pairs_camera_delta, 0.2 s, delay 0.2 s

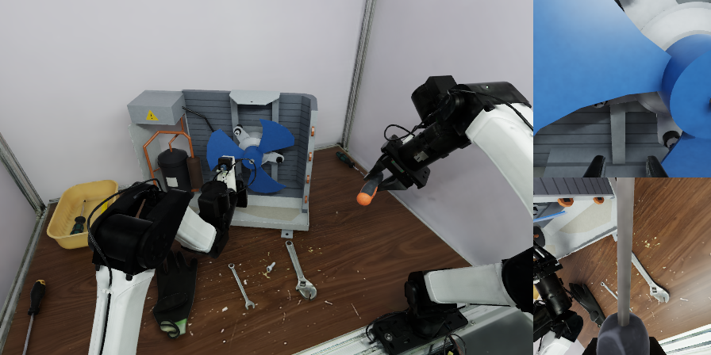R 233 7 628, -47 49 73, 69 72 -4, 25. L -94 -1 844, 12 -61 78, 99 8 -9, 28. Camera 657, 0 -80 -59

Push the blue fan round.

R: position x=+0 y=+0 z=+0 rotation rx=+0.1 ry=-0.1 rz=+0.0 grip=-25 | L: position x=-19 y=-24 z=+14 rotation rx=-1.8 ry=-0.7 rz=-0.6 grip=+1
